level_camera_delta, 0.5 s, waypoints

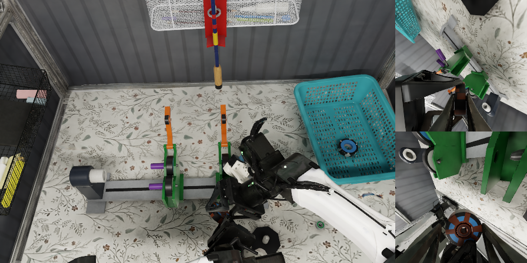R 4 753 242, -69 70 -17, 72 69 -6, 70. L 14 758 213, -5 61 79, -64 59 -49, 18. Camera 924, -6 85 53, 100 7 0

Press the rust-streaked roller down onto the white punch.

R501501499499500500487 L500500500501499500495
